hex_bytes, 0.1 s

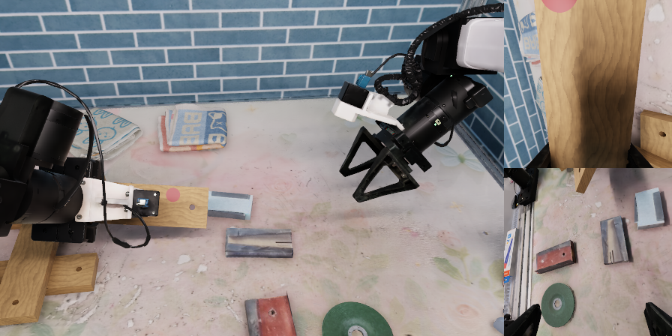R 158 407 440, -71 65 -25, 2 38 92, 93. L -208 431 410, 9 75 66, -3 66 -75, 58. Camera 561, 2 66 75, 100 -3 0

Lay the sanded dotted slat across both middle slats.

80080080080080080000274F8337DE7687F97AFCF5
